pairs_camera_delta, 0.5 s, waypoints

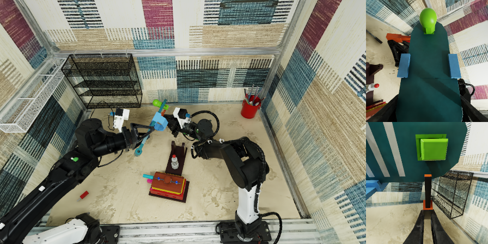R -85 -20 785, -91 -41 1, 37 -81 46, 11. L -123 40 653, 87 -25 43, 33 -34 -88, 78. Camera 881, -2 -63 -77

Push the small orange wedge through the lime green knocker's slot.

R: position x=+0 y=-4 z=-2 rotation rx=+0.4 ry=-0.3 rz=+0.5 grip=-11 | L: position x=+0 y=+0 z=+0 rotation rx=+0.1 ry=+0.0 rz=+0.0 grip=-41
